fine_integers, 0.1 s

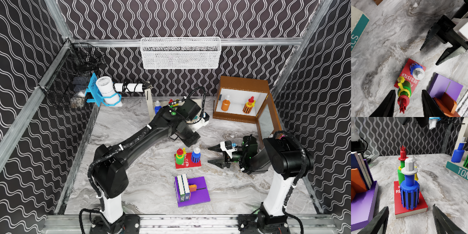R 287 -112 79, 11 99 -10, 99 -11 -1, 63. L 305 -15 197, 22 -36 -91, -82 -57 3, 40. Camera -122 51 888, 62 1 -78, 0 -100 -1
28700,-11207,7851,-13753,-12203,-12303,6333,30463,-1546,19672,25451,-13244,5417,3977

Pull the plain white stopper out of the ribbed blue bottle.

28699,-11199,7854,-13773,-12204,-12282,6360,29479,-1645,18644,25495,-14557,4271,3896
